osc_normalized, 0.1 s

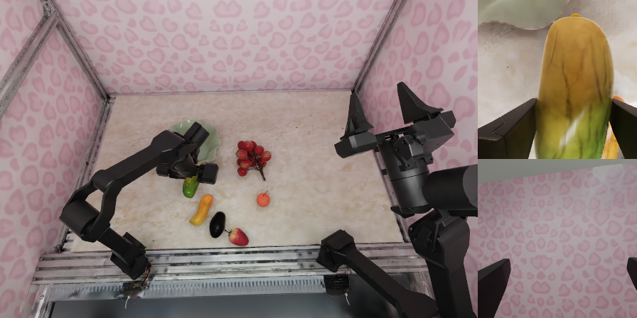R 157 -263 570, 90 23 38, 25 -97 0, 86. L 253 132 110, 15 -4 -99, -22 -98 1, 44. Camera -170 -14 901, 53 -1 -85, -3 -100 0

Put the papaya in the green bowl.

[0.000, 0.000, 0.000, 0.000, 0.000, 0.000, -1.00, -0.001, 0.002, -0.002, 0.001, -0.001, -0.004, 0.39]
